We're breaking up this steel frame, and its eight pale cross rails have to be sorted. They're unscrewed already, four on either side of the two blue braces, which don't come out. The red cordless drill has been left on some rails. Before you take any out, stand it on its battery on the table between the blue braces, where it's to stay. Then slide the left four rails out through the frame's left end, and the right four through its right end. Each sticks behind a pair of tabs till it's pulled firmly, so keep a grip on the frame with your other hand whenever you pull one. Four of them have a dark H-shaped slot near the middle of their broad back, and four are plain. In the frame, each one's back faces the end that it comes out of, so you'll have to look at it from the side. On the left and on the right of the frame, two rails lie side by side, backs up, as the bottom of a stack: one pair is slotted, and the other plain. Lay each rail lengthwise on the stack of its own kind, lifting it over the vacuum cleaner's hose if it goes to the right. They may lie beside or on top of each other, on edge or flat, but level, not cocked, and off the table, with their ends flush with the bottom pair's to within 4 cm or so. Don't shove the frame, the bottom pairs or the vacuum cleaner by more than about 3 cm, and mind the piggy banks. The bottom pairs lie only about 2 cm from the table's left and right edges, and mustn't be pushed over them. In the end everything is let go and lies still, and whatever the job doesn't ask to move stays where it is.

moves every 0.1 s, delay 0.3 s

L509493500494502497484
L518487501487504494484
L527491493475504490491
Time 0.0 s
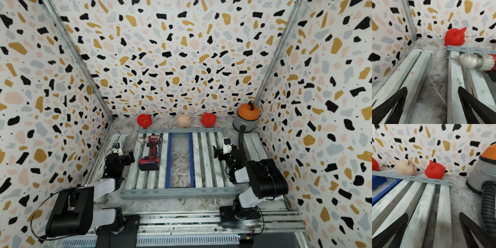C547 R553694386481527594598495521094 L402694374482541589598500520094

L532501482464503487500
L533510476460503487500
L532512473460502488500
L531506477463501490500
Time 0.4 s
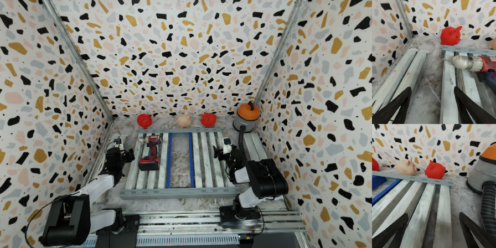C547 R553694386481527594598495521094 L407689375487551585599497517079

L531500481465501491500
L530498483467500492500
L529498482467499493500
L530500481467498495500
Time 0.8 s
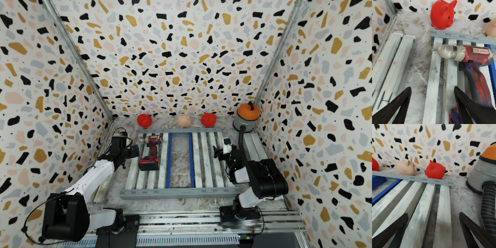C547 R553694386481527594598495521094 L418687373498577564599492514079

L530500481467498497500
L529502481467498498500
L528503481467497500500
L526505482468497502500
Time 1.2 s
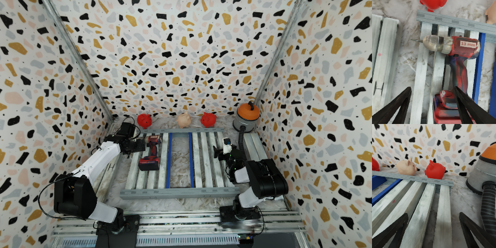C547 R553694386481527594598495521094 L428684374504591541598490515079

L527505483469497503500
L523505486474497503500
L519505488478497503500
L513504490484498503500
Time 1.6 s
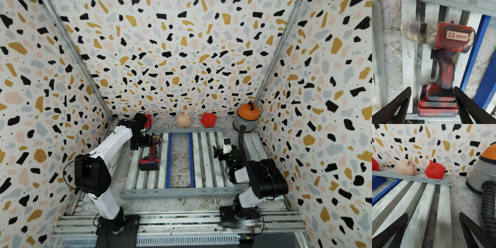C547 R553694386481527594598495521094 L439684375504599515598493517079

L509502494490498502500
L504501493493498502500
L501499492494498501500
L500499492495499501500
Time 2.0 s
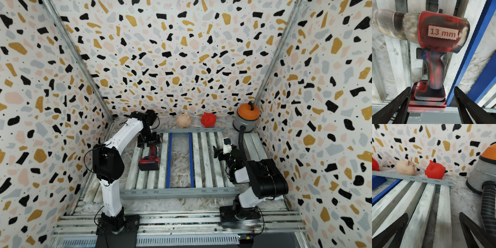C547 R553694386481527594598495521094 L446686377503600500598497518079

L500500493495499501500
L499501493495499501500
L499501494496499501500
L499501494496499501500
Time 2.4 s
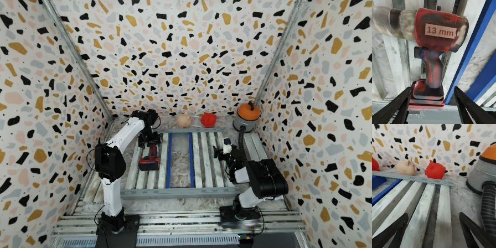C547 R553694386481527594598495521094 L447686377503600498598497518079

L500501496
L500500498
hold
hold
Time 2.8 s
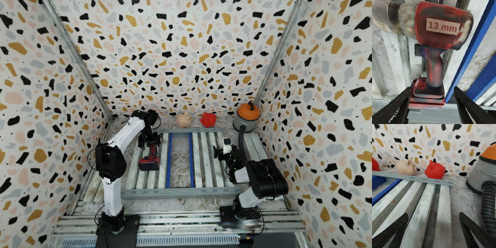C547 R553694386481527594598495521094 L447686375502600495598499519079

hold
hold
hold
L500512501501499500500
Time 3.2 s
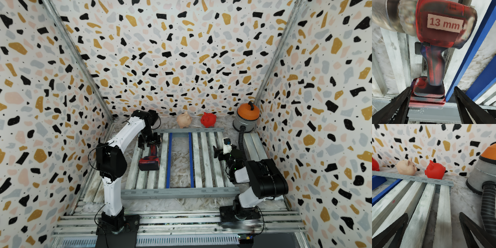C547 R553694386481527594598495521094 L447686375502600494598499519079

L499525501
L499534504502499500500
L501532510505499499500
L502524511507499498500
L501520508505499499500
L499514503503499499500
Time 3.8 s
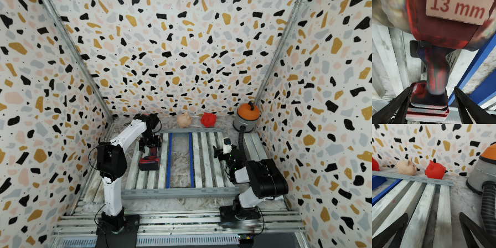C547 R553694386481527594598495521094 L446694373501600491598501520079

L499508502
L498505501
L498502501
L498499501
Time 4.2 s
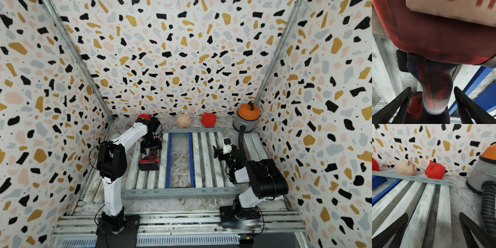C547 R553694386481527594598495521094 L447700374502600493598500520079

L498498501
L498498500
L498497500
L500495501
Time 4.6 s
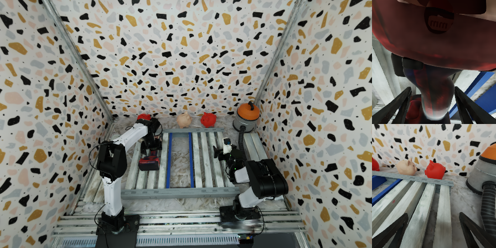C547 R553694386481527594598495521094 L447702375502600493598500520079

L500495501
L500495501
L500497500
hold
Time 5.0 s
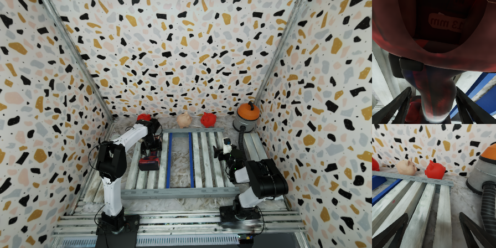C547 R553694386481527594598495521094 L447702374502600494598499520079

hold
hold
L500501500499500501460
L499501500499500501460
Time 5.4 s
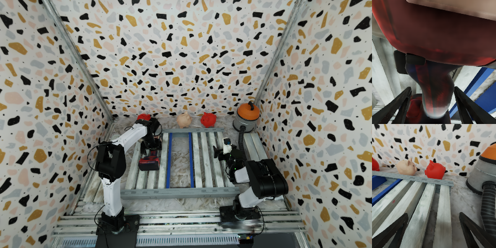C547 R553694386481527594598495521094 L447701374502600495598499520079

L500501500499500501460
L499501500499500501460
L499501500499500501460
L499501501499500501460
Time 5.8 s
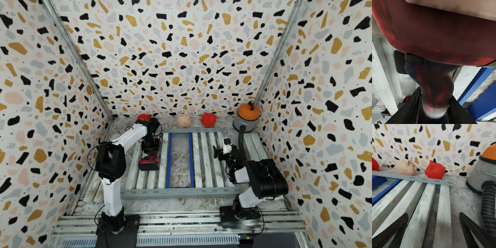C547 R553694386481527594598495521094 L447701374503600495598499520042

hold
hold
hold
hold
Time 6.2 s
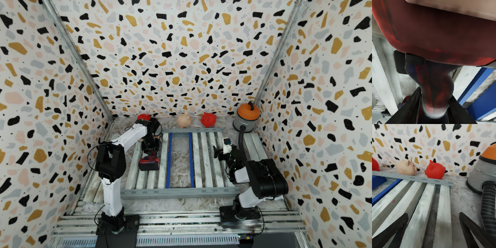C547 R553694386481527594598495521094 L447701374503600495598499521042

L500496502502501500490
L501491503503501499490
L501488504504501499490
L501485505505500498490
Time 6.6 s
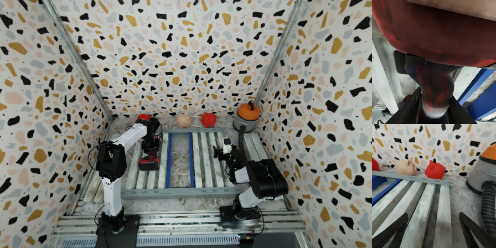C547 R553694386481527594598495521094 L447701374502600494598499521041

L501473505506500498490
L501461505507501498490
L501456504506501498490
L500456501505501499490
L499466498503501499490
L498476496
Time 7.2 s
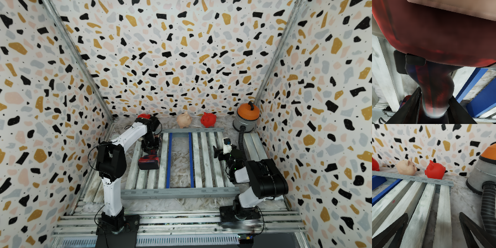C547 R553694386481527594598495521094 L447698375502600495598499521041

L498483496
L499486498503501499490
L500486500504501499490
L501486502505501498490
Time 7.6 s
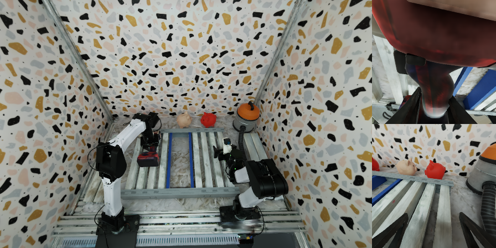C547 R553694386481527594598495521094 L447691376503600495598498521041

L501486502505500498490
L500487502505500499490
L501489502504500499490
L501494502
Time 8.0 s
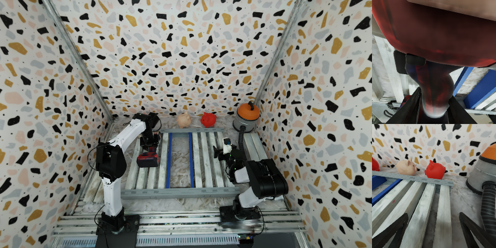C547 R553694386481527594598495521094 L447691375502600494598499521041

L500499502
L500502501
L500502501
L507493503504502493490
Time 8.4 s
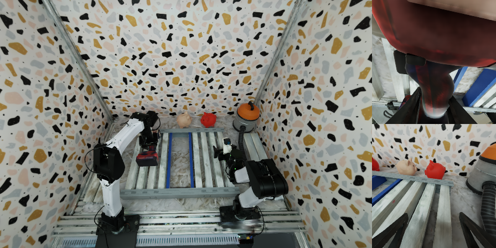C547 R553694386481527594598495521094 L447687375504600498598497521041

L514485505508504486490
L526476510513508477490
L535470515518511470490
L535472518519512470490
L533476519520512471490
L532479519520513473490
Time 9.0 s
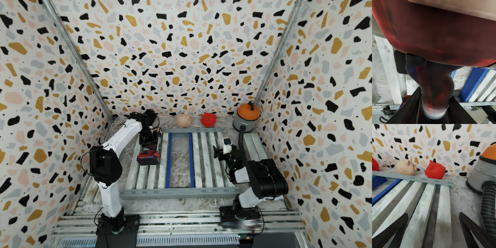C547 R553694386481527594598495521094 L451683376514599505597485516041

L532479520522513474490
L532476521524514474490
L533473522526515473490
L533470523527516473490
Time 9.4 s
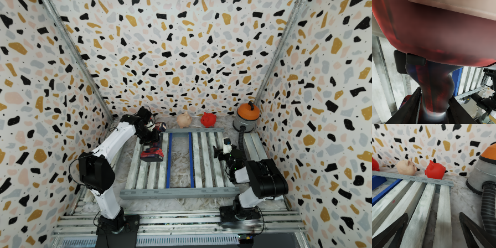C547 R553694386481527594598495521094 L457677377537591517592462504041

L533468524529517473490
L533467523530518474490
L533466521531518474490
L533465520533519474490
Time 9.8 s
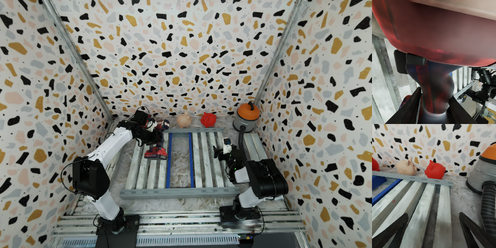C547 R553694386481527594598495521094 L463674379554580525584447490041

L532463519534520475490
L531461518536521475490
L531459517537522476490
L530461515538522476490
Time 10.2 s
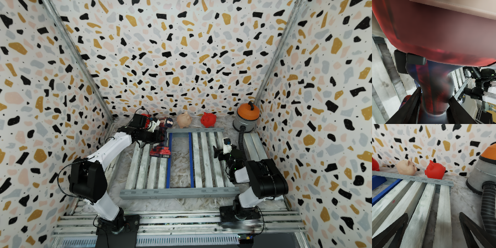C547 R553694386481527594598495521094 L469673382569566530572437472041

L529463513538523477490
L528469511538524479490
L528475510537524480490
L526481507537524482490
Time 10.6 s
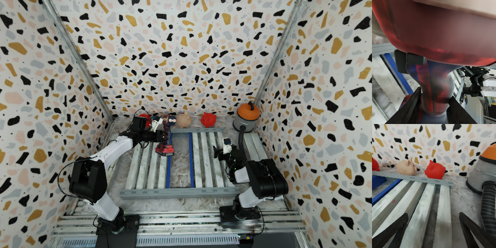C547 R553694386481527594598495521094 L475669385582547533558435451041

L525484504537524483490
L524485501537524484490
L524486499538525485490
L522488497537524486490
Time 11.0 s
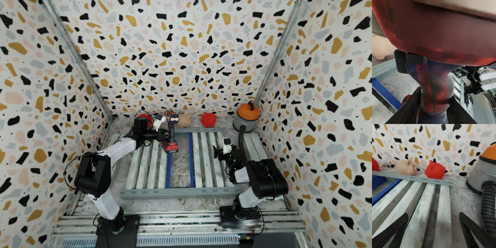C547 R553694386481527594598495521094 L481667388591529529541441430041

L521489497536523487490
L520486497534521488490
L519482496534519489490
L515482495531516490490
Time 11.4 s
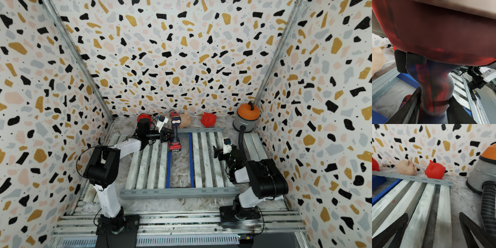C547 R553694386481527594598495521094 L485671391597516519525452416041

L513485494528515492490
L510489494523512493490
L508492495519510495490
L506493494517508495490
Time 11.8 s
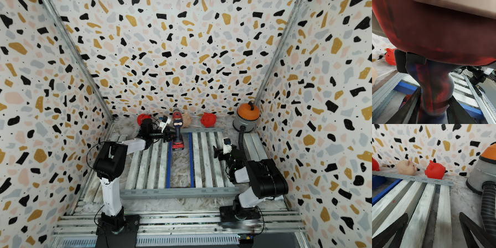C547 R553694386481527594598495521094 L490671392599507511512464408041

L505493494515507496490
L505493495515507496490
L505493495514507496490
L505493495514507496490
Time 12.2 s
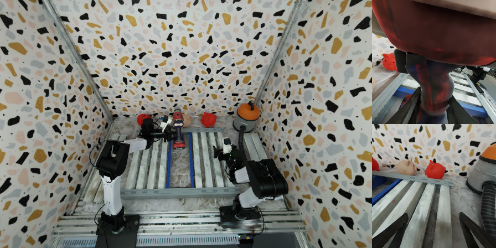C547 R553694386481527594598495521094 L491671393600505507508469405041

L504494494514506496490
L503494495513505497490
L502492496511503497490
L501491498510502497490
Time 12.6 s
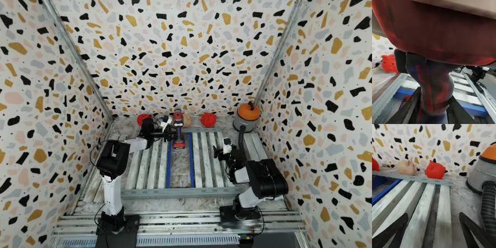C547 R553694386481527594598495521094 L491671392600504505506471405041

L500491500508500497490
L500494501506500498490
L500497502
L500499502
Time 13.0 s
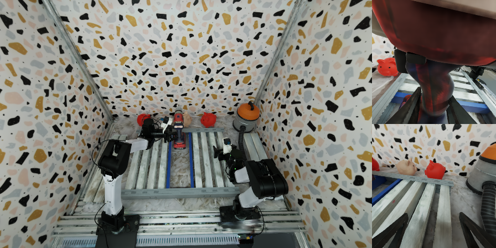C547 R553694386481527594598495521094 L492670391600502501501478403041

L500501502
L500501502
L500501502
L501516502498498502490
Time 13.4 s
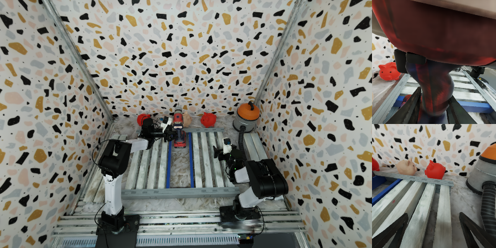C547 R553694386481527594598495521094 L492668391600500500500483401041

L502530503498498504490
L502539502499499503490
L502544501499499503490
L501542500
L499537498
L499531496500499501490
